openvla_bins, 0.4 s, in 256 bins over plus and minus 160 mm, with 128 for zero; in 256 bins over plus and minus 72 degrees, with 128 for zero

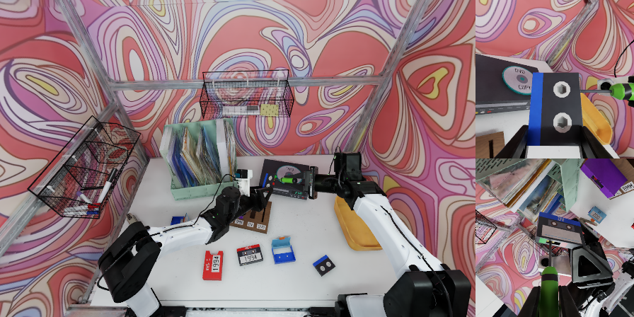R 173 74 691, -86 -2 51, -6 100 -7, 15. L 101 114 749, 76 -37 53, 57 0 -82, 47. Camera 843, -3 -70 -71

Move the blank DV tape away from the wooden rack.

132 129 122 128 128 128 0 128 128 128 128 128 128 10
